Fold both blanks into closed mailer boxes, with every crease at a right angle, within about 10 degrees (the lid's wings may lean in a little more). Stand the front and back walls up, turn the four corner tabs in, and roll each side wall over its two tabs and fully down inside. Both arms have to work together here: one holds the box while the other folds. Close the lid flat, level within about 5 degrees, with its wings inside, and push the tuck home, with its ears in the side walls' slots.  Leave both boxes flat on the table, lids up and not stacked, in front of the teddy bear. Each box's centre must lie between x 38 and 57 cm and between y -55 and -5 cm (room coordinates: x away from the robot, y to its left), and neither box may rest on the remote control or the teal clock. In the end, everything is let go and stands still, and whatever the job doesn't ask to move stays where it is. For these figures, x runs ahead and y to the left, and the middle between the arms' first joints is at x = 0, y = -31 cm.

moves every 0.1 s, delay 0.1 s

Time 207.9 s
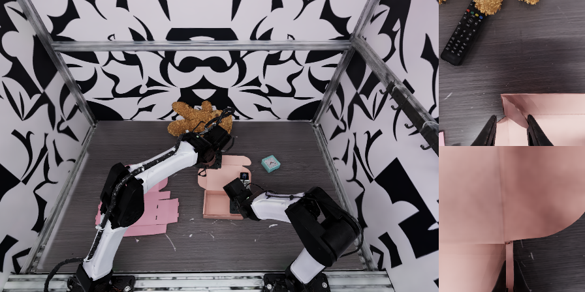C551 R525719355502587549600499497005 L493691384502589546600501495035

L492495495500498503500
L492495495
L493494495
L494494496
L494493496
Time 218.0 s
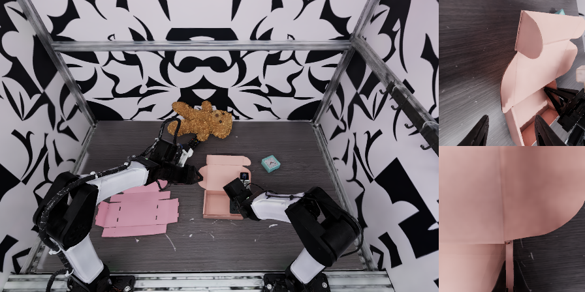C551 R525719355502587549600499497005 L482696368563574525578444471052

L503484503506502495500
L504484503506502495500
L504484503506502495500
L504484503506502495500
L503484503506502495500
L503484503506502495500
L503484503506502496500
L503484503506502496500
L503484503505502496500
L503484503505502496500
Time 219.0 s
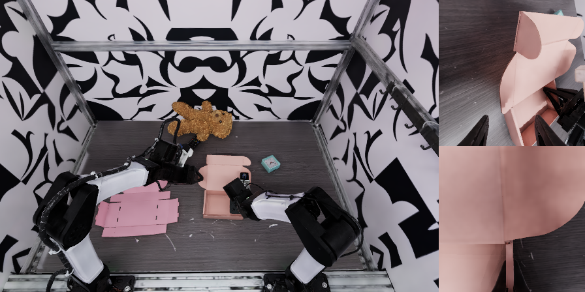C551 R525719355502587549600499497005 L482696368564573525577443470052

L502484503505502496500
L502485503505501497500
L502485503505501497500
L503485503505501497500
L502485503505501497500
L502485503505501497500
L502485503505501497500
L503490507506502497500
L503496511506502497500
L503502514506502497500
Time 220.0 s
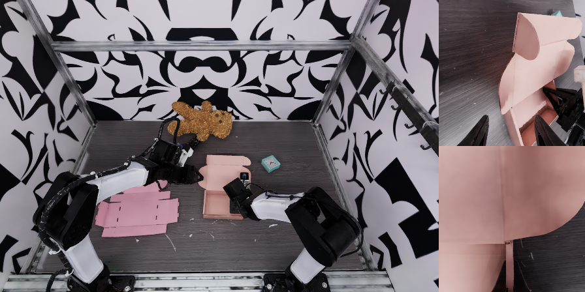C551 R525719355502587549600499497005 L482695369564572526576443469052

L503509515505503497500
L504516515503503498500
L505520515503503499500
L505512512503503498500
L505502510504502498500
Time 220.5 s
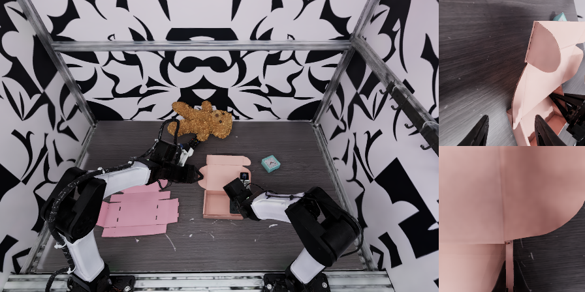C551 R525719355502587549600499497005 L482702373565571526576443467052

L505495508504502497500
L505495507503502498500
L511495506503502498500
L517495505503502498500
L523494504503501498500
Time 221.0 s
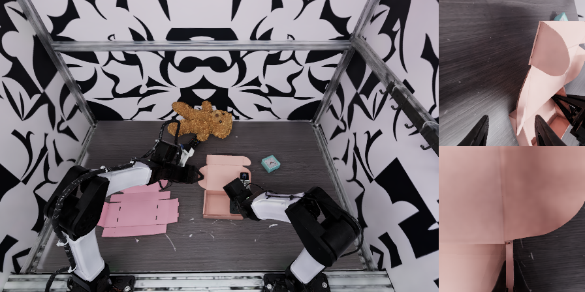C551 R525719355502587549600499497005 L483702373566571527575443466052

L525495504502501498500
L522495505
L514497508
L507497509502497499500
L507497508502495503500
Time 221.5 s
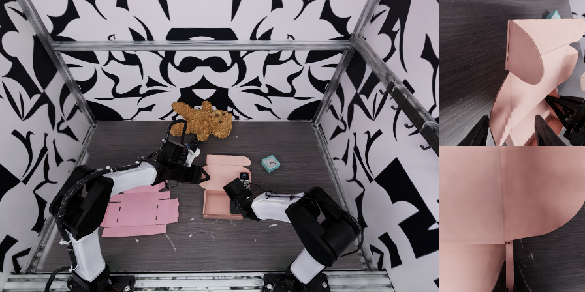C551 R525719355502587549600499497005 L488701372567570525573443464052

L509496506503494507500
L510494505503492511500
L509494504502491513500
L504497505501492510500
L499499505500493507500
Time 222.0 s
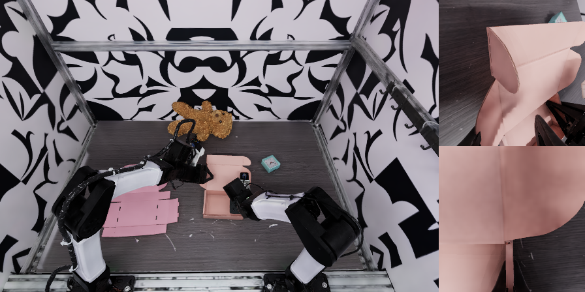C551 R525719355502587549600499497005 L492699373559575531580451466052

L497501505500492509484
L498500504501491512484
L501497504502490514491
L501499503502489516500
L497502503501488517500
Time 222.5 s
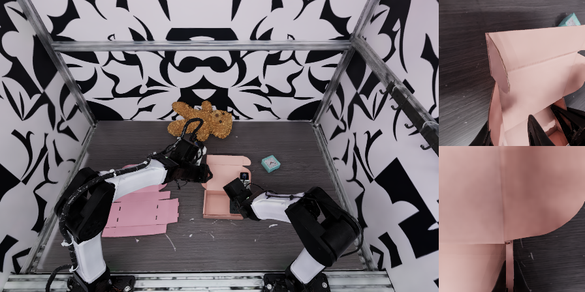C551 R525719355502587549600499497005 L493697373547581536588462471037

L494505503500487518500
L492507503500486519500
L492507503500486519500
L491507503501486520500
L490507503501486520500
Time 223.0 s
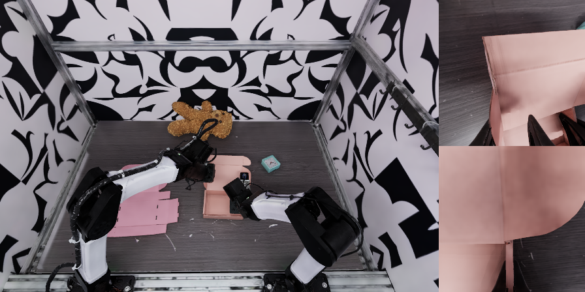C551 R525719355502587549600499497005 L493697373527587540596479481037

L489507503501485521500
L488506502501485521500
L488506501501488517500
L487505499501492512500
L487505499500494508500
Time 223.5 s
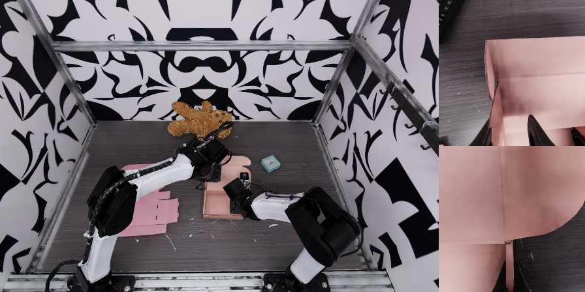C551 R525719355502587549600499497005 L493698374507590543600496491037

L490503501501495506500
L492503501501496505500
L494502502501496505500
L494502502501497504500
L495502502501497504500
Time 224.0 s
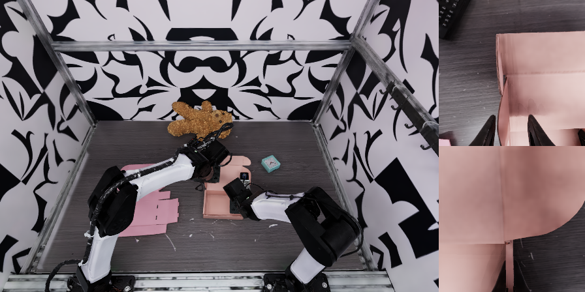C551 R525719355502587549600499497005 L492698373505590542600498492037

L495502502501497504500
L495502502501497504500
L495502502501497504500
L496502502501497504500
L496502503501497504500
L497502502501497503500
L497502502501498503500
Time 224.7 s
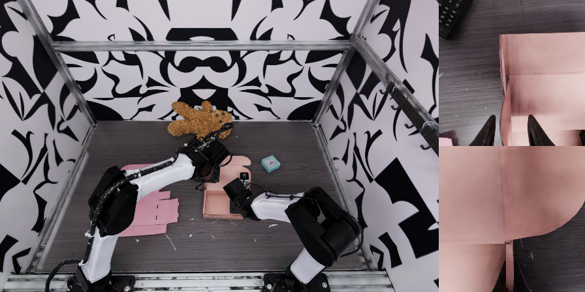C551 R525719355502587549600499497005 L491698374503590543600500493037

L497502501501498502500
L497502501501498502500
L497502501501498502500
L497502501501498502500
L497502501501498502500
L497502501501498502500
L498502501
L498503500
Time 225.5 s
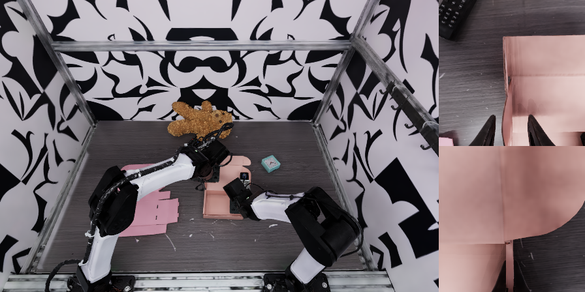C551 R525719355502587549600499497005 L491698374502590544600500495037

L499503499
L500503499
L500503499
L500503498499498504484
L501503497499496507484
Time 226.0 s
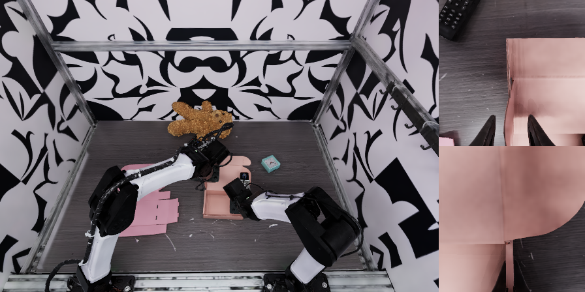C551 R525719355502587549600499497005 L490698374501590544600501496030

L502502497499494510491
L501501495499493511500
L496501495498494509479
L493501495498496507479
L492501496498498505494
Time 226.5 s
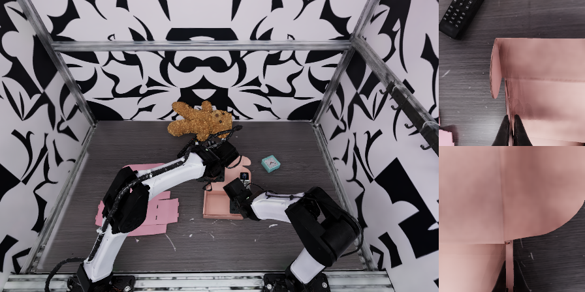C551 R526719355502587549600499497005 L492698374490589544599510503001

L496502495498499503500
L496502496498500502500
L496501496
L496502496498500502500
L496502496498500502500
L496502496498500502500
L496502496498500502500
L496502496498500502500
L496502496
R500500501500500500526 L497501496498500502534
R500500501500500500526 L498501497499500502534
R500500500500500500519 L499501498499500501522
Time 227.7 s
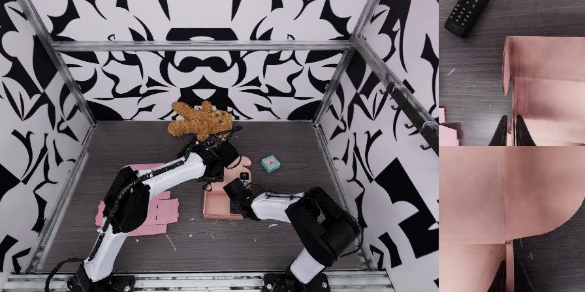C551 R526719355502587549600499497029 L491699373487590542599513503034

hold
L502500501
L502499501
L502499501
L502499501
R500490498 L504489496
R500480494 L505478490
R500470492 L506468486
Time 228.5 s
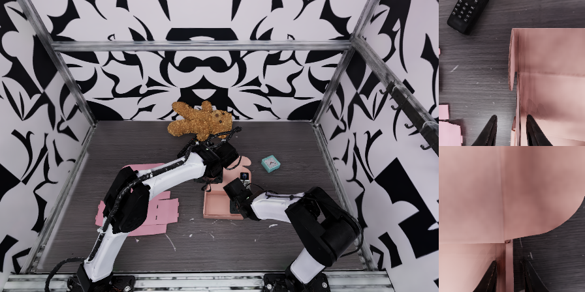C551 R526717354503587549600499497030 L491697371486590541599514503034

R498463492 L507460484
R498460489 L504466489
R502460483 L500473494
R516464489498499503522 L497479498503499498500
R529468497498496508522 L497481500503499498500
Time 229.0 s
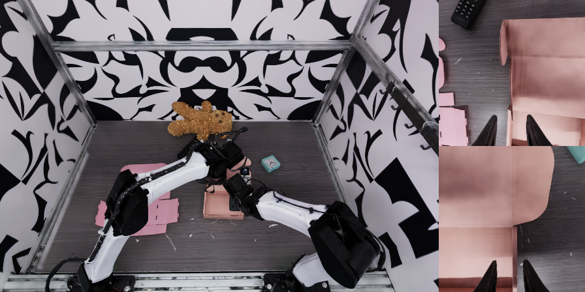C551 R524703352499586551600502499040 L493693368486591539599515502034

R533477501497494509512 L499481502504499497500
R532482501496490511500 L499481502504500497500
R527486498494486512500 L500481502504500497500
R523488497495485512500 L500481502504500497500
R516485505496483514500 L499486493505501495500
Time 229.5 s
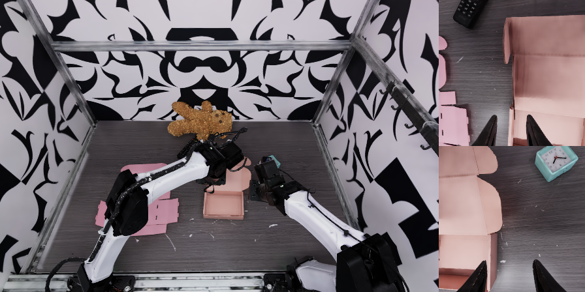C551 R542694356487586550599515498052 L492693367485591539599515502034

R509480515498481517500 L497491484506501494500
R503480518499483515500 L497491483506502494500
R497483524500483516500 L503491484508502492500
R492487527500483517500 L505493487509502490500
R491487529500485517500 L503496487508501491500
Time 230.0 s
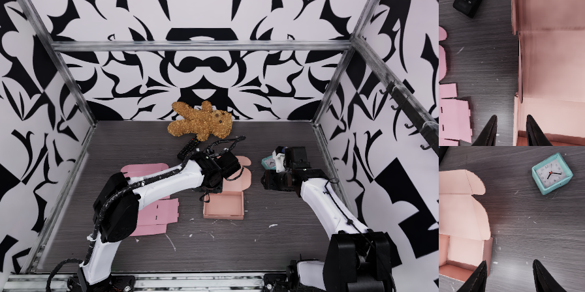C551 R547689365468584544594531510052 L489696359487590541599514500034

R485488531500486518500 L503496486509501491500
R476489528501486518500 L505495487509501490500
R474491524501487517500 L504495487509501491500
R475494518500489515500 L505493491508501491500
R476492514501491514500 L506492495508500491500
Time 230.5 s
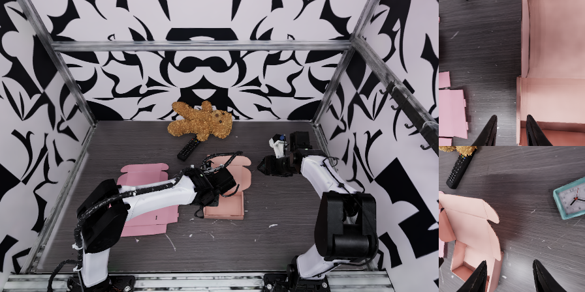C551 R542689377449578536586547520052 L488700351493589546600510497034

R477492512502492512500 L504491497507500492500
R479492510502493511500 L504491497506500493500
R480492509502494510500 L504490498506500494500
R481492508502494509500 L504490498505500494500
R482491508502495509500 L503491498505500494500
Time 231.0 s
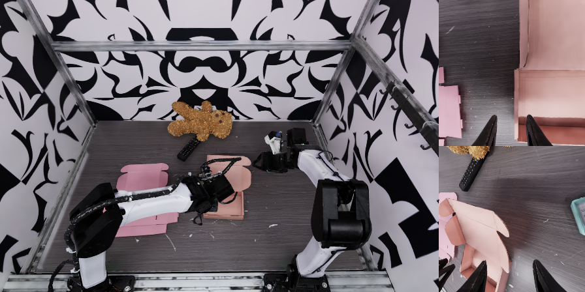C551 R539690380442574534582553523052 L488701349495587548600507497034

R483492508502495508500 L502491498505500495500
R483492508502495508500 L502491498505500495500
R485492506501496507500 L503490499504500495500
R488492503501497507500 L503489501504500495500
R490492502501497506500 L503489502504500495500
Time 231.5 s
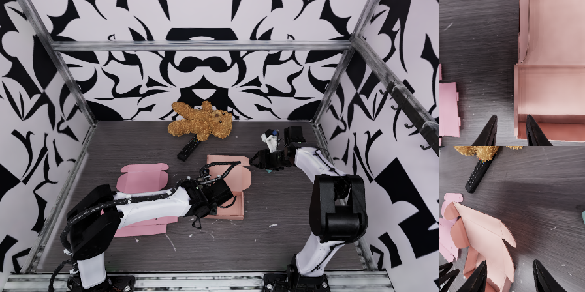C551 R536690383439572533579555526052 L488702347497587549600506497034

R491492501501497506500 L502489502504500496500
R491493501501497505500 L502489502503500496500
R491493501501498505500 L502489502503500496500
R492493501501498505500 L502489502503500496500
R492493500501498505500 L502489502503500496500
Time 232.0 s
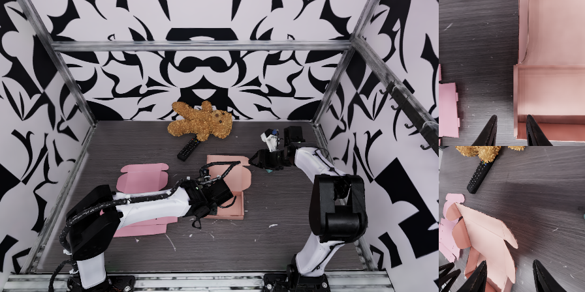C551 R536689383438571534579556526052 L488702347497587550600505497034

R492494500500497505500 L502489502503500496500
R492494499500497505500 L502489502503500496500
R492494499500497505500 L502490502503500497500
R492494499500498505500 L502494501
R492494499500498505500
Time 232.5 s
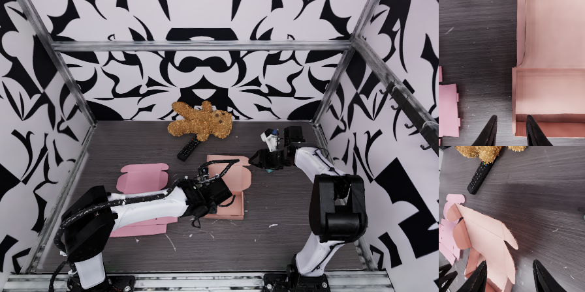C551 R536689383438571534579556526052 L489699348500586552600502497034

R492494499500498505500
R492494499500497504500
R492494499500497504500
R493494500500498504500
R493495500500498504500
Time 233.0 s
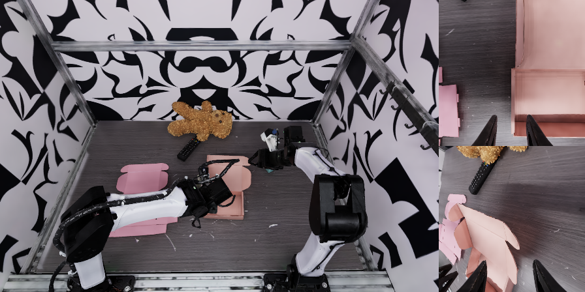C551 R535689383437570533578557526052 L489699348500585552600502497034

R494496499500498503500
R494496500500498503500
R494496500500498503500
R494496500500498503500
R494496500500498503500
R494496500500498503500
R495496499
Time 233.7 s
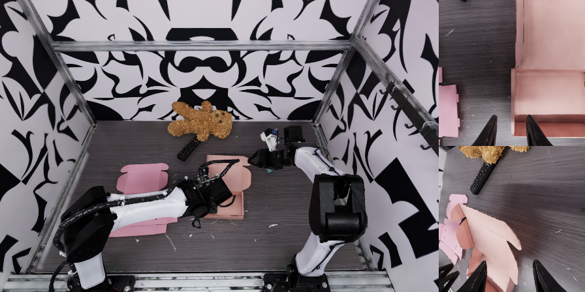C551 R535688383436569533577558527052 L489699348500585552600502497034

R497498499
R498499499
hold
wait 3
L500509503
L500517506
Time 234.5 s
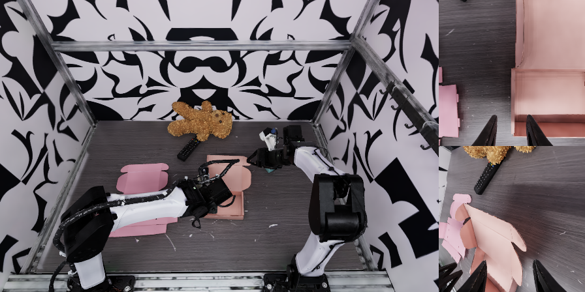C551 R534688383435568532576559528052 L489699348500585552600502497034

L500524509
L501528511
L501530512
L501529513
L502528513
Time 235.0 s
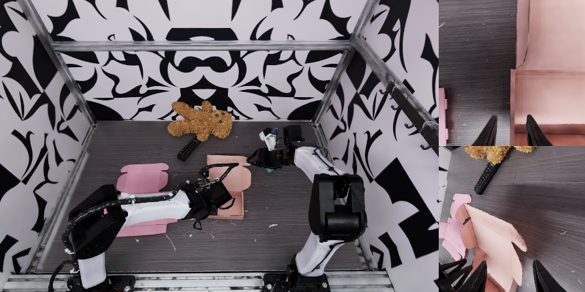C551 R534688383435568532576559528052 L489709350499585553600502498034

L503528513
R501505502501499499500 L503521510
R500511505502498499500 L502513507
R500515508503497498500 L502507504499502500467
R500516511505496497500 L501506503499501500467
